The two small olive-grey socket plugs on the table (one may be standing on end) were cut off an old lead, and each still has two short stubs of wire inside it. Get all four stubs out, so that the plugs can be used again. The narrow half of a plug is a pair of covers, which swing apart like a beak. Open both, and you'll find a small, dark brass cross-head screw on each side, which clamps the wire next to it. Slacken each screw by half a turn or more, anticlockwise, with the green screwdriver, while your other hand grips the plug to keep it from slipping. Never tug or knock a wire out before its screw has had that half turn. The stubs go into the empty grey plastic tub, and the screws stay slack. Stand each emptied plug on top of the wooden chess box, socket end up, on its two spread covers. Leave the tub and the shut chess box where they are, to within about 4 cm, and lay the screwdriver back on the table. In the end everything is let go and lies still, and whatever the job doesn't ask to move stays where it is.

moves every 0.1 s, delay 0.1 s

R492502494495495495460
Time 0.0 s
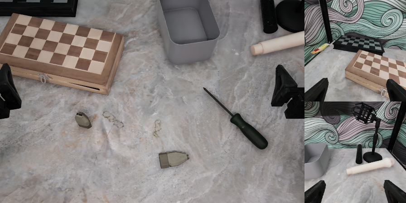C563 R579625332497510599600503503093 L423626328485513598599495516093

R484504488489491491460
R470506476481481483479
R457514468474473476500
R449527463467466471500
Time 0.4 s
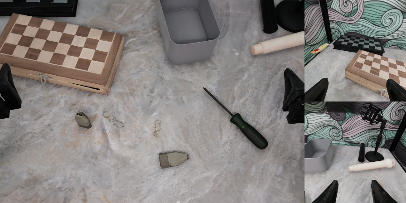C563 R573621327487518597599491514053 L423626328485513598599495516093

R446538459462462469500
R447544453460459468500
R448543447462457469500
R450536444466455471500
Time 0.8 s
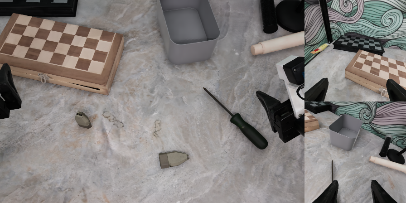C563 R557626317464553577579473555053 L423626328485513598599495516093

R452531443469453473500
R454527443471452476500
R456522444473451479500
R457518445474451483500
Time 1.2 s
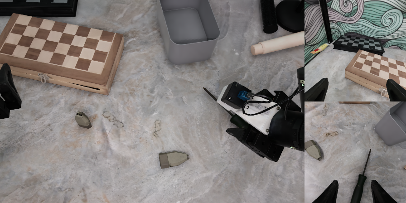C563 R541634303455581537536478591053 L423626328485513598599495516093

R458515447475452485500
R462522462480462490500
R465530477485472494500
R475532491490484498500
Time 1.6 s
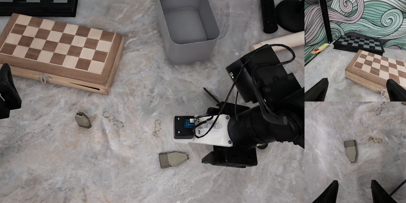C563 R528642293459591501494496600053 L423626328485513598599495516093

R479527502494491500500
R484511506499495503500
R487500506501497504500
R490494502501497504500
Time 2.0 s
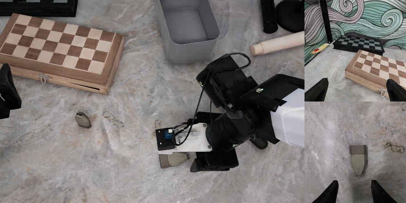C563 R525650293462592495489501599053 L423626328485513598599495516093

R492494499500498503500
R493494498499498503500
R494495498499498503500
R495495498498498502500
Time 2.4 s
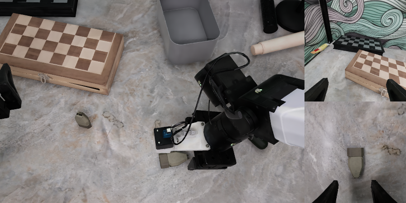C563 R524649294461592495488500599053 L423626328485513598599495516093

R497497498
R499499497
R501502496
R502503496
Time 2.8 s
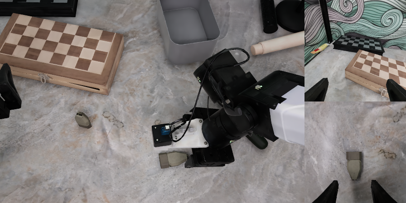C563 R522648294459591494487500599053 L423626328485513598599495516093

R502503497
R501502499
hold
hold
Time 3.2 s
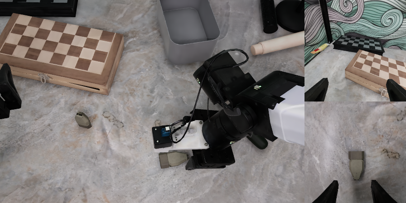C563 R523648293460591493486502599053 L423626328485513598599495516093

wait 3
R498504501
R495508501
R492513502501499500500
R490514503
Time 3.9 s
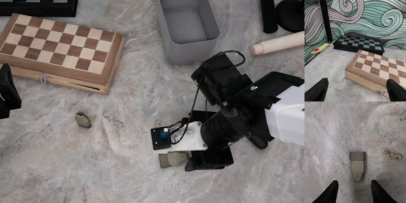C563 R522650293460591491485503599053 L423626328485513598599495516093

R490514504
R494510504
R496509503
R498509503
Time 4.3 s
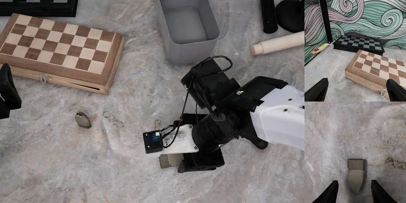C563 R519653293460591492483502599053 L423626328485513598599495516093

R498511501
R499513500
R499513499
R499512500
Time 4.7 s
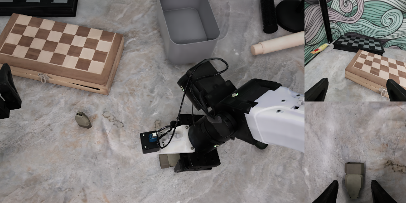C563 R517655294459591492483501599053 L423626328485513598599495516093

R501510500
R502507500
R503506500
R503505500
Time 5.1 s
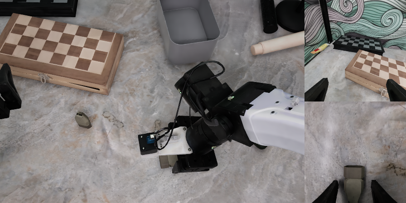C563 R516656294459591492483501599053 L423626328485513598599495516093

R503505500
R504505499
R504505499
R503503500
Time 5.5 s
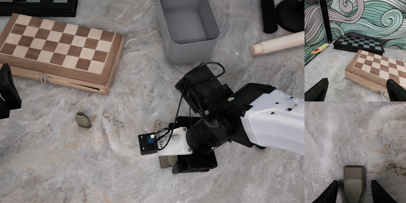C563 R517657293459591492485502599053 L423626328485513598599495516093

R501501501
hold
hold
hold
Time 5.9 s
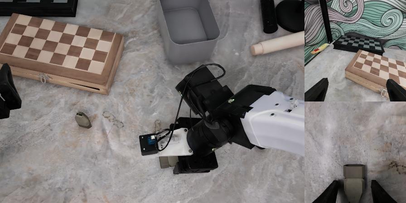C563 R517658294460591493485501599053 L423626328485513598599495516093

hold
hold
R500500500500499500471
R500500500500499500471
R500500500500499500486
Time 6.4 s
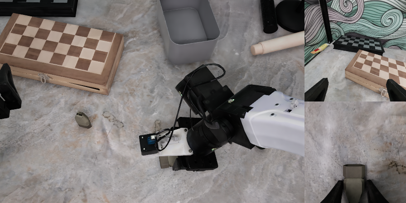C563 R517658294460591493485501599030 L423626328485513598599495516093

R500500500500499500494
R500500500500499500494
R500500500500499500494
R500500500500499500504
hold
R501494499
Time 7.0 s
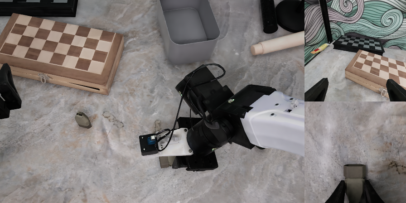C563 R517658294460591493485501599030 L423626328485513598599495516093

R502488498
R504476496501500501500 L507494494501504500500
R504463496502499502500 L515489489503509501500
R500449499514496507500 L529477477506517501460
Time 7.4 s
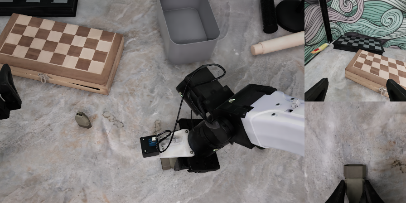C563 R519656291462592491484503599030 L423626327487513598599494514093

R494441502524492512500 L542468470508525502460
R490438503535488515500 L553463465509530503463
R489442502540486517500 L557466463508533504483
R487443506544487518500 L559477462506534506491
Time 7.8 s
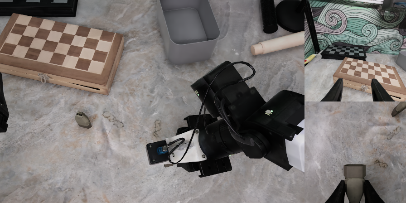C563 R517639290449586510475474593030 L436610317511496599599495489037

R484440511547489519500 L558486461503533507500
R482435514549491521500 L558491461503533508500
R481430515550492522500 L558491461504533508500
R481427515551494524500 L556490461505532507500
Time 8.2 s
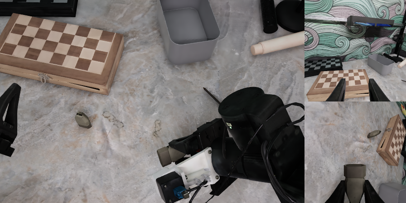C563 R514626289433566533471435570030 L453599305543486589590502457037

R481422514551496526500 L556488460507532507500
R482419513551498528500 L554482459510531506500
R484413512550500530500 L553475458513531505500
R485408511550502532500 L551469459516529503500
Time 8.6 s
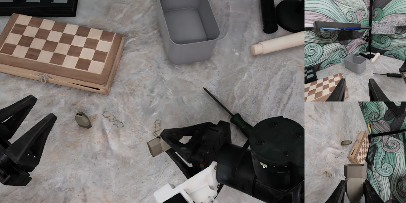C563 R509614291420535549482408536030 L470598294571485569571509430037

R488403508549504534500 L550465460518528501500
R492410506543505532500 L546466474516521500500
R498418503536505530500 L542466487514514498500
R505432501526505524500 L531467498512506497500
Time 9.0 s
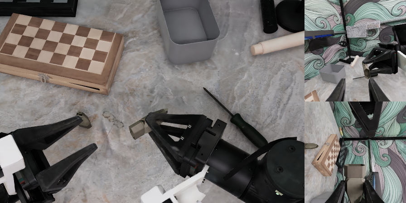C563 R502599293416500554501400501030 L487593285587483546549517414037

R508445499518504519500 L522469503511502496500
R510458498512503515500 L509473504509498495500
R509468498509503512500 L503475503509498495500
R508474498507503510500 L500480501507498496500
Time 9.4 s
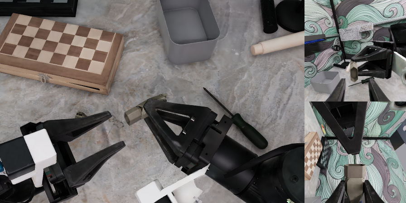C563 R502590294417485554511401490030 L493590286589481542545521413037

R508478499505503509500 L499483501506498497500
R507481499504502507500 L499484501505498497500
R505485499503501506500 L499484501505498497500
R504489499502500504500 L500486501504499497500
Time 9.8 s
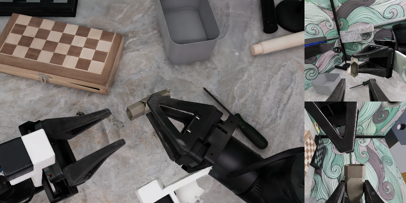C563 R503587294419479555516402486030 L493588287588479542546522414037

R503493499 L500491500503499498500
R502497499 L500496500
hold
R499502500
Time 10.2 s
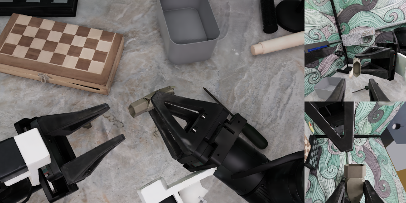C563 R504584293420476554519403484030 L493586287587476542548524415037

R499503501
R499503501
R499503500
R498503500
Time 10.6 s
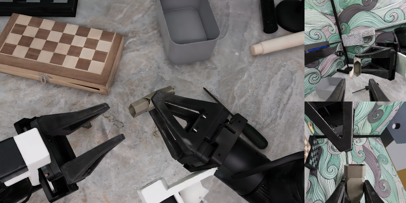C563 R504584293420476554519403485030 L493586287587476543548524415037

R498503500
R498503500
R499503500
R499502501
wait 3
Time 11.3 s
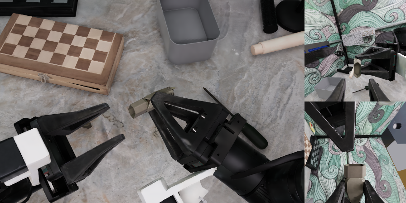C563 R504585293419477554518403485030 L493586287587476543548524415037

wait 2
L503500501
L506498502
L510495505
L511492506
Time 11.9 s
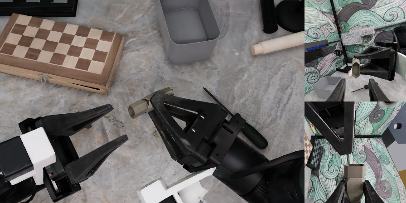C563 R504585293419477554518403486030 L495587287588478542546523415037

L509492506
L507492505
L506492505
L507492505
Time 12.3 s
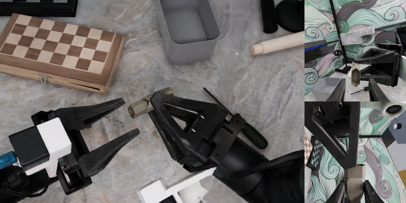C563 R504585293419477554518403486030 L498586289588479542546523415037

L506493504
L505493504
L505492503
L504493502
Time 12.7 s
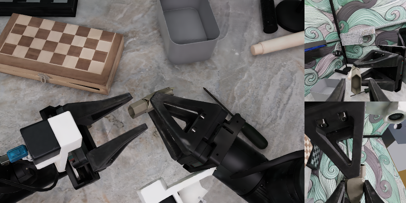C563 R504585293419477554518403486030 L501585290588479542547523415037

L502494501
L500495501
L499495501
L499495501
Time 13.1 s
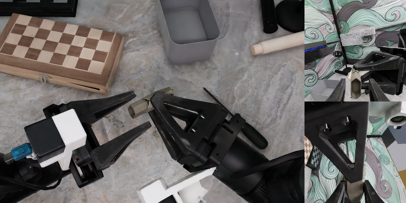C563 R504585293419477554518403486030 L501584290588478542547523415037

L499496501
L499498501
hold
hold
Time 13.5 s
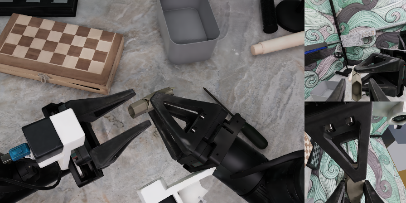C563 R504585293419477554518403486030 L501583290588477542547524415037

hold
hold
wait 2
L500500500499500500464
L500500500499500500464
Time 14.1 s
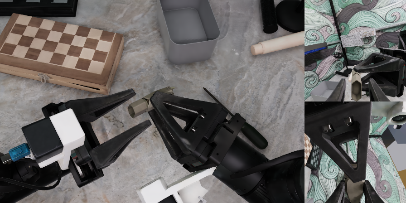C563 R504585293419477554518403485030 L501583290587477543548524415014

L501500499499500500486
L501501499500500501488
L500501500500500500487
L500501500500500500487
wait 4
R500501499500500500520
R500500499500500500521
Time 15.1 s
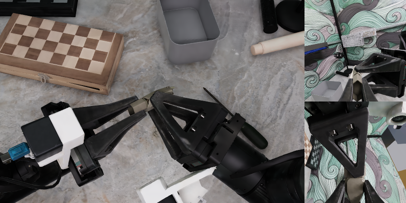C563 R504585293419477554518403485037 L501583291587477543548524416014

R500500499500500500513
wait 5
R501501499501498500500 L500500499499502501490
R501501498501496499500 L500500499499504501490
R501501496502491499500 L500500499498508502490
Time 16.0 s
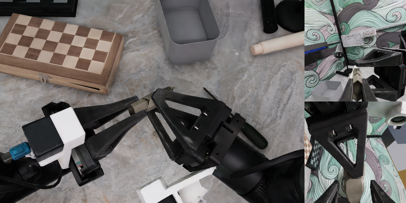C563 R504585293419477553518403485050 L501584291587477543548524415014

R501502495502488498500 L500499499498511502490
R501503493502485498500 L501499499497514502490
R500503489502482497500 L504498497496516502490
R499503488503481497500 L504498495496518502490
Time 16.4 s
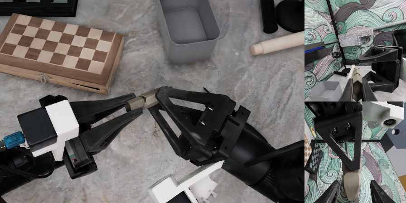C563 R505584293413477544518403485050 L500584292591479536540524411014

R498504487503480497500 L503496494496518502490
R497504487503480497500 L503496494496518502490
R497504488502480497500 L502495493496518502490
R497501489502482497500 L502496493497516502490
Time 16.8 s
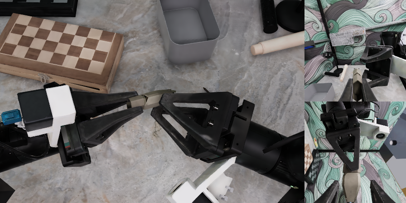C563 R505586291406478528518403485050 L501584292596483523526521406014

R497500490502485498500 L501496493498514501490
R497501492501490498500 L501496494498510500490
R498502495500494499500 L501495495499507500490
R499503498499497499500 L500494496499504500490
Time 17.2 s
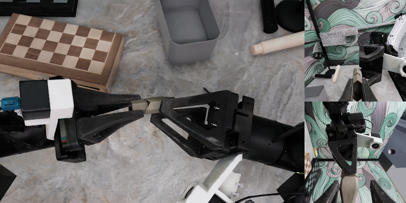C563 R505585288404479516519403485050 L501585291598484513516519403014

R499502501 L500494499
R499503503 L499495500
R499503504 L499496500
R500503503
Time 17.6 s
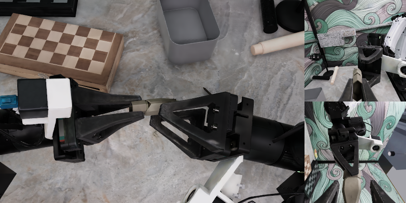C563 R505585288403479514519403485050 L501583291598484511514519403014

R500502502
hold
hold
hold
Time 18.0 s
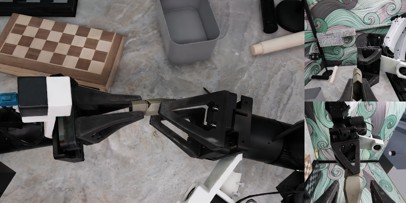C563 R505585289403479515519403486050 L501584290598484511514518403014

hold
hold
hold
hold
R500501500499500500476
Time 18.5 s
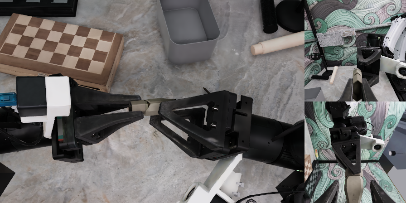C563 R505585289403479515519403486050 L501583290598484511514518403014

R500500500499500500476
R500501500499500500488
hold
hold
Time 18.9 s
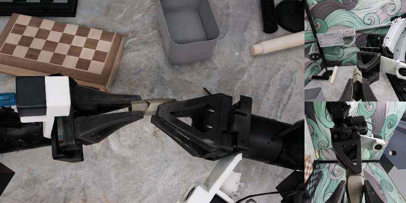C563 R505585289403479515519403486030 L501583290598484511514518403014

hold
R500500500500500500506
hold
R500500500500503500500 L500500501501498499490
R500500500499506501500 L500500501501495499490
R501500500498511502500 L500500500502491498490
R502501499498515502500 L500501500503487498490
R503502498498518503500 L500502499503485497490
R503503499498519503500 L500503501503484497490
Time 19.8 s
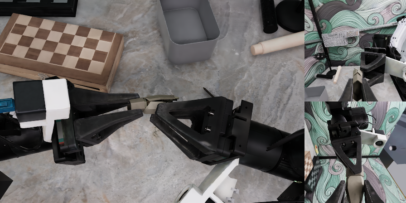C563 R505585288406478527519403486030 L501582290596482520523519405014

R503504501497520503500 L500504502503483497490
R503503501497520502500 L501503502503483497490
R503503501498519502500 L501503501503484497490
R503503500498517502500 L501503500503485498490
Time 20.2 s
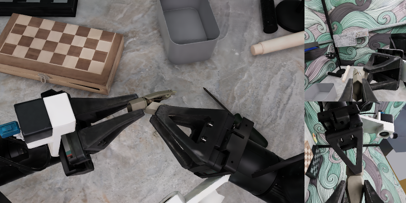C563 R505585289414476546519403485030 L501582291591479535540522411014

R502504499499512501500 L500504499502489499490
R502504498500508500500 L500504499501493499490
R502504497501504499500 L500504498501496500490
R502504497 L501505497
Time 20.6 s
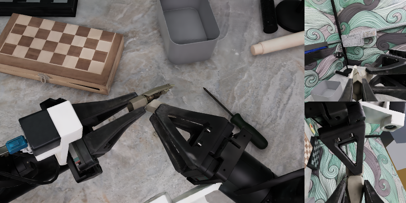C563 R505585289420476555519403486030 L501582291587477544548522415014

R501504497502500499521 L501505497
R501504496502499498521 L500505496
R501503496502499499512 L500504497
R500499496 L500501498
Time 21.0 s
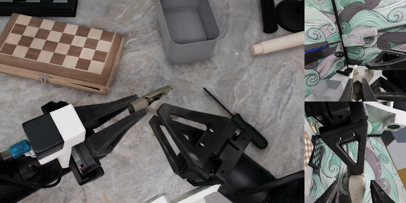C563 R505587289420477556517403485050 L501584291587478544549523416014

R500497497
R501496498
R501496499
R501497500
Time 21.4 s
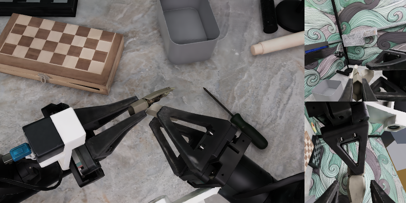C563 R505586288420476555518403484050 L501583290587477544549523416014

R500498503500498500500 L500501500500502500490
R500499505500496499500 L500501500499504501490
R499498509501492498500 L500501500499508501490
R497497512501489497500 L501502500498511502490
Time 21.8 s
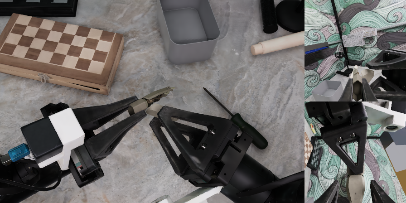C563 R506586289418476553517403483050 L501583290587477543548524416014

R494496513501486496500 L502501499497513502490
R491493511501483497500 L504500498496515502490
R491493507500484498500 L505497497497514502490
R491495504499485498500 L505495498497513501490
